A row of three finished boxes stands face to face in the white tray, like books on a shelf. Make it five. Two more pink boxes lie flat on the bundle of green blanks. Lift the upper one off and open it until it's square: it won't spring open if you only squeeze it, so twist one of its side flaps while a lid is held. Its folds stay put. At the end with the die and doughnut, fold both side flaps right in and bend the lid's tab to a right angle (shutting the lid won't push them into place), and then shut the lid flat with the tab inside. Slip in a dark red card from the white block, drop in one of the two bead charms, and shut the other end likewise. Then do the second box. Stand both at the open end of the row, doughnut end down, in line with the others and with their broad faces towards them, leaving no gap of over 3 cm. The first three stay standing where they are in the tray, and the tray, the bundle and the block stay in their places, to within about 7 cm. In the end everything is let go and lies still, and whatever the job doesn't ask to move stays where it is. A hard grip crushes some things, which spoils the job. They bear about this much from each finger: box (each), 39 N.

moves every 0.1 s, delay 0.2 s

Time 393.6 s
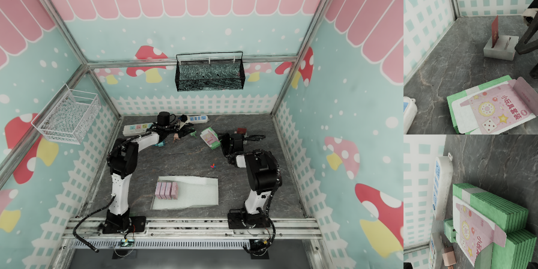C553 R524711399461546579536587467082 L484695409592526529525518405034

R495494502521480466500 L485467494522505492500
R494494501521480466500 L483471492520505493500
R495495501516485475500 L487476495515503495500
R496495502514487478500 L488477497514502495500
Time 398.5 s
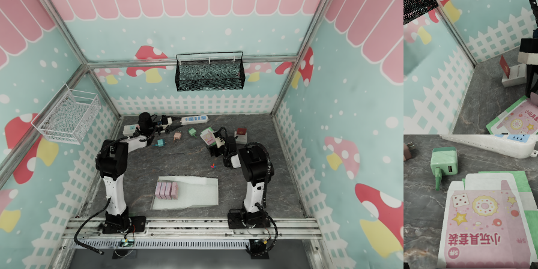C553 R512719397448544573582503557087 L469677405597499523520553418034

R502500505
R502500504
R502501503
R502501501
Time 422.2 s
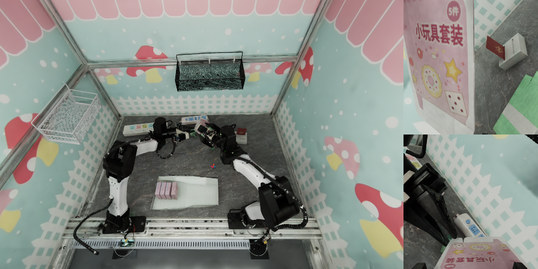C553 R496668385434522572552444564062 L486688401596510526506583444007

R492497494511482479500
R493497494510483479500
R493498494510483479500
R494499493510483479500
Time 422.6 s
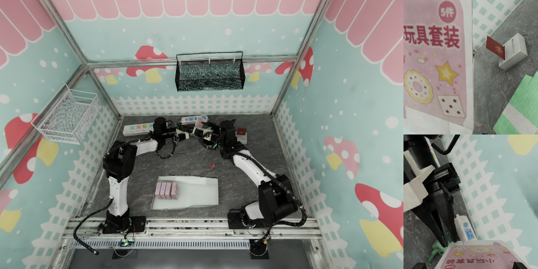C553 R494667385430528565531429564062 L486688401596510526506583444007

R494501492510483479500
R494503491509483478500
R494504491509483478500
R496503491506487484500
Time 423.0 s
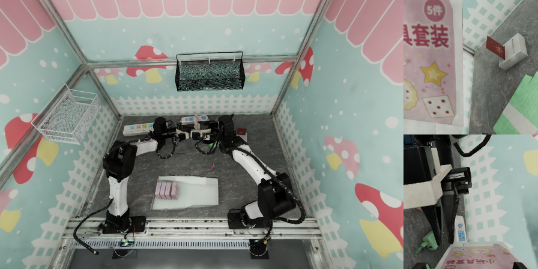C553 R492666384428536559506418557062 L486688401596510526506583444007

R497504491502491491500
R498504491499493496500
R497501493498495499500
R497499494498496500500
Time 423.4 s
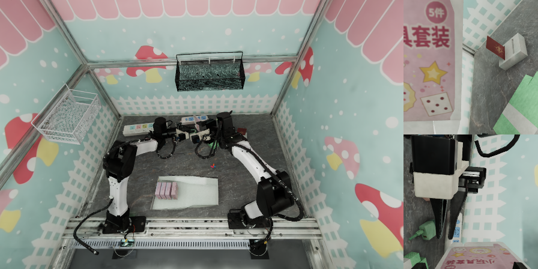C553 R492667384429543555487414550062 L486688401596510526506583444007

R497498495497497500500
R498497496498497501500
R498497497
R499499498
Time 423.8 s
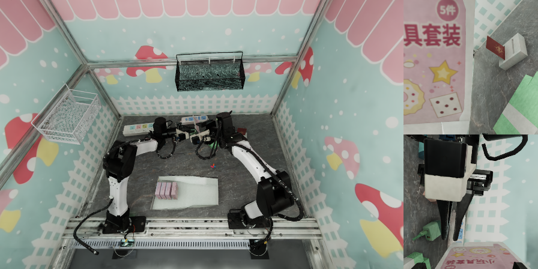C553 R492667383428544553486415551062 L486688401596510526506583444007

hold
hold
hold
hold
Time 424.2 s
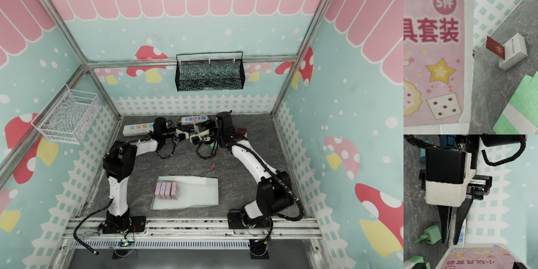C553 R491667382426544551485415551062 L486688401596510526506583444007

hold
R503499502497504507500 L500499500500500500536
R506499504494508513500 L500499500500500500536
R508500505492511519500 L500499500500500500520
R512501505491513521500
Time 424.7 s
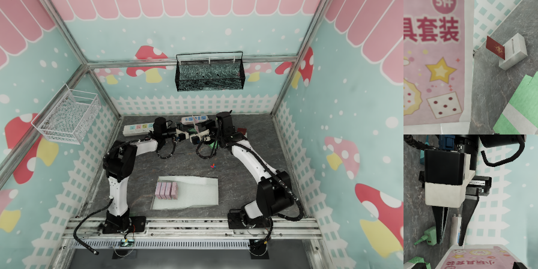C553 R491667382426543551488416553062 L486688401596510526506583444032

R512495504492514524500
R512488505494514525500
R511486504494515526500
R512487505494515526500
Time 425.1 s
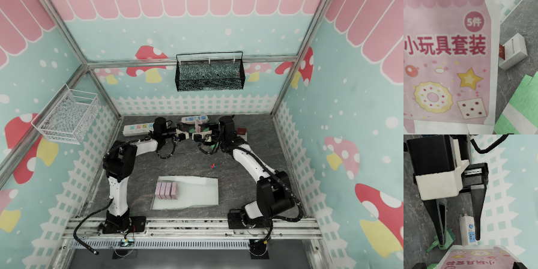C553 R493671384425537555509423563062 L486688401596510526506583444042

R512488504494515526500
R514489506494517526500
R514489506494518525500
R514489506494518525500
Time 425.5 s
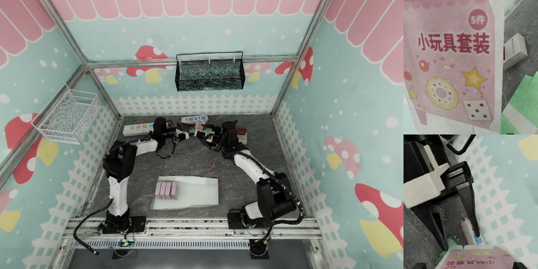C553 R495671384425526561532434568062 L486688401596510526506583444042

R513489504494518526500
R513489503494518526500
R511490501494518526500
R511489500495518526500
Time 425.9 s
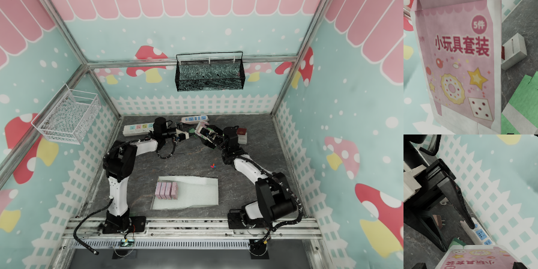C553 R497673385431517570557453567062 L486688401596511526506583444042

R510490499495518527500
R511491499495518527500
R510492498494518527500
R510494497494518527500
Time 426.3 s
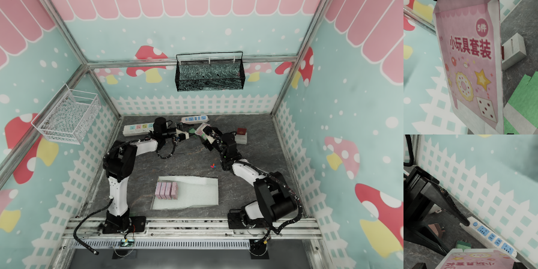C553 R498673385440510579575472560062 L486689400596511525506583444042

R509496496493517527500
R509498496493517527500
R507500495493516528500
R509502496493517527500
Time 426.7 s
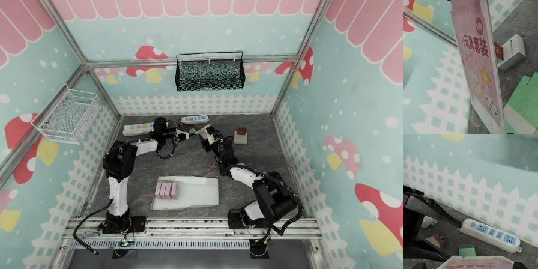C553 R498673384450505586586495551062 L486688400596511525505583444042

R513502499495515521500
R515499501498513514500
R515497501500510509500
R512497500501508506500
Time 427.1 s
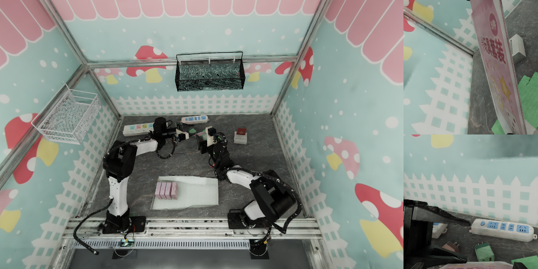C553 R497675383456504590589513543062 L486688400596511525505583444042

R510498499502506504500
R509498499502505503500
R508498499502504502500
R505498499502503501500
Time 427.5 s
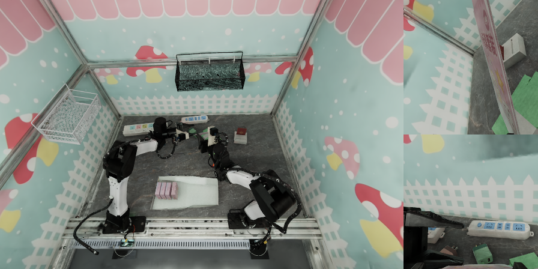C553 R499674383460503592591518539062 L486689400596511525506583444042

R503498499
R501498499
hold
hold
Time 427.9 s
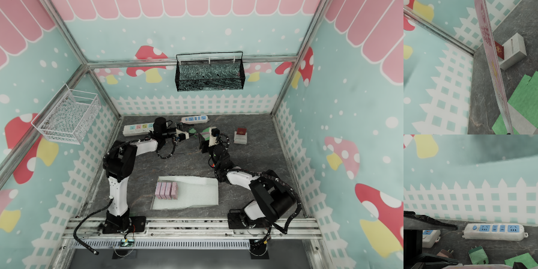C553 R501674383464501593592519536062 L486689401596511526506583444042

hold
L493497497
L486496494
L482495490
L478494489
L485501486
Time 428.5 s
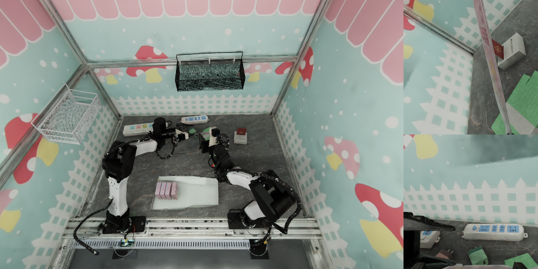C553 R501674383464501593592519535062 L484688400596511526506582444042

L493508484
L500515481
L502517482
L503511486
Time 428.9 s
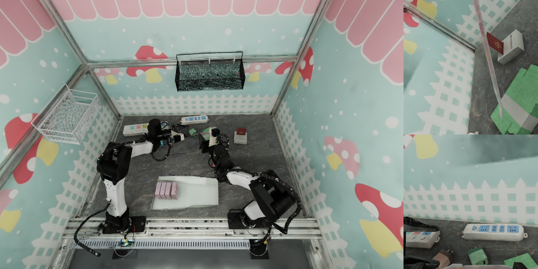C553 R501674383464500593592518536062 L479689397595511528507582444042

L504504490
L508501494
L511503496
L514505497
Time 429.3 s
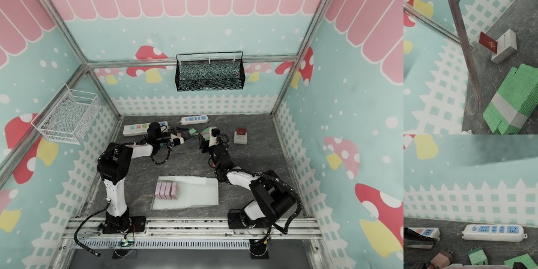C553 R501674383464500593592518536062 L478691395595511528507583444042

L515506500
L515507503
L514509505
L512514505
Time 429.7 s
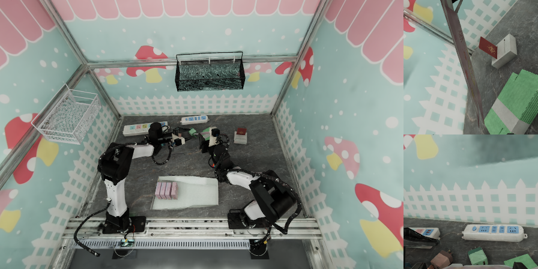C553 R501674383464500593592518536062 L481690394596510526507584446042

L512516504497500501500
L513516504497500501500
L512515504497500501500
L510514504497501501500
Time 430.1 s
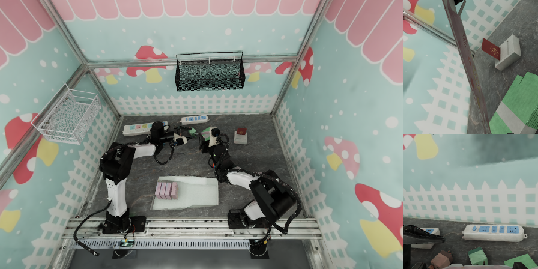C553 R501674383464500593592518536062 L484690395596509527507584447042

L507514503497501501500
L506514502496501501500
L505515501496501501500
L505515501496500501500
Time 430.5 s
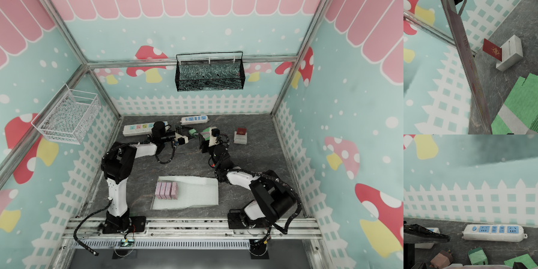C553 R501674383464500593592518536062 L485690396596509527507585447042

L505514500496500501500
L504508500
L502502500
hold
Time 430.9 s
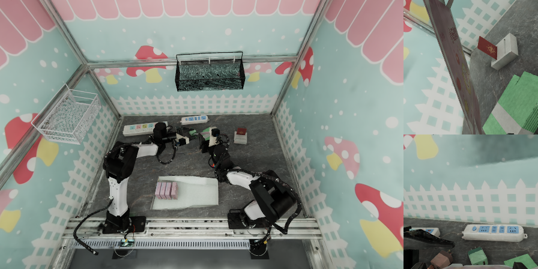C553 R501674383464500593592518536062 L486693396596511526506583445042

hold
hold
hold
L499500500500500500474
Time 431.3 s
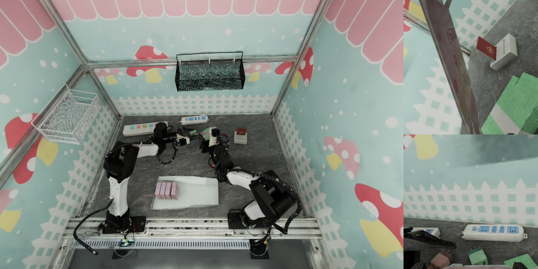C553 R501674383464500593592518536062 L486693396596511526506583445042

L499500500500500500474
L499500500500500500485
hold
hold
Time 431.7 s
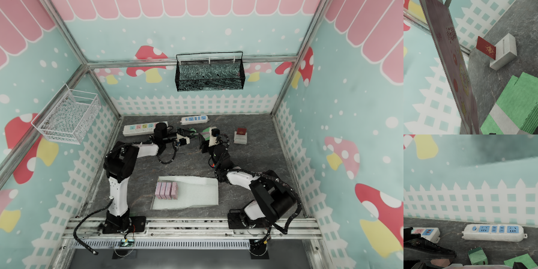C553 R501674383464500593592518536062 L486693396596511526506583444017

hold
R500500501497499499500 L499499501
R499499501494498498500 L499498502
R500498502492498497500 L499497502
R498496503491497497500 L499495503
R498497505490498497500 L499494503
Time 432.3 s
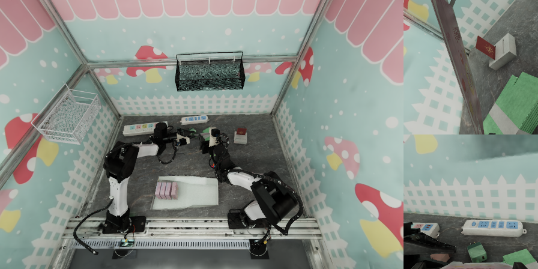C553 R501675382463504593592517536062 L486693396596511526506583444017

R499500505488498496500 L499494503
R500502505488498496500 L499494503
R500503504487498496500 L499494504
R501503504487498496500 L499493504
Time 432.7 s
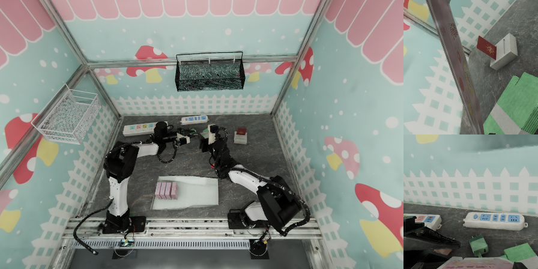C553 R500673383461513591592517537062 L487693397596511526506582444017

R500503503487498497500 L498493503
R501502503488498497500 L498494502
R501502503488498497500 L498494502
R501501503488498497500 L498493503
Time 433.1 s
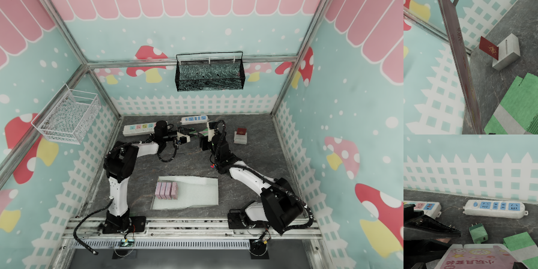C553 R500673384460525588591517537062 L487692398596511526506583444017

R501500503488498497500 L498492503
R500501503488498496500 L498492503
R500504503487498496500 L497493503
R500506503487498496500 L497493504
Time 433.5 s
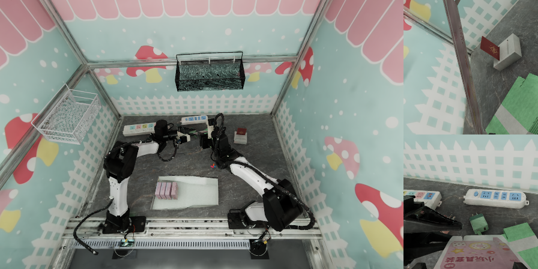C553 R500672384459535584591517537062 L487691398596511526506582444017

R500509504486498495500 L496493504
R500510503486498495500 L496493504
R500510503486498495500 L497493503
R501510502489498497500 L497494502
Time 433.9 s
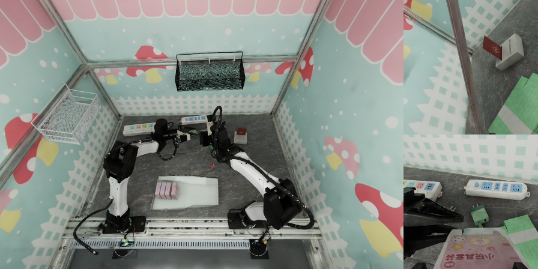C553 R500671384459544580591517537062 L487690399596511527506582444017

R501510502492499498500 L498495500
R501509502494499499500 L497496500
R500506503496500499500 L497496500
R500504505 L497496500
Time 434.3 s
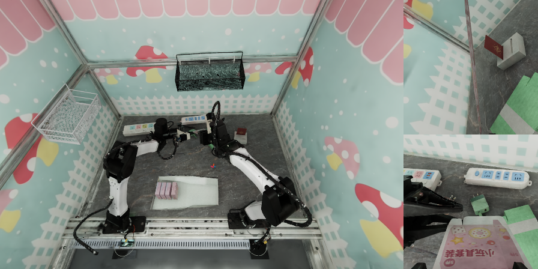C553 R500672384459551576591518537062 L487689400596512527506582443017

R500502506 L498496500
R500501505 L498496500
R500500503 L499496500
L500497499
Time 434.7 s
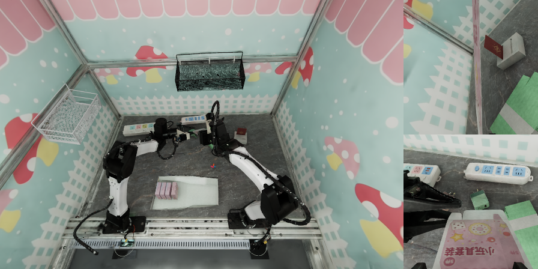C553 R500674385459553574591518537062 L487689400596511526506582443017

L500498499
hold
hold
hold
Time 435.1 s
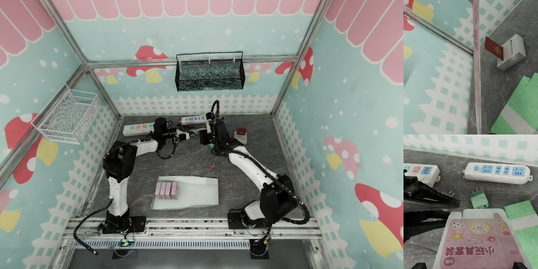C553 R500673385460554574591518537062 L486689400596511526506583444017

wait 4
L499499501
L498500503
L499500503
L499500502
L499500502500500500488
L500500502500501500488
L500501502500500500495
hold
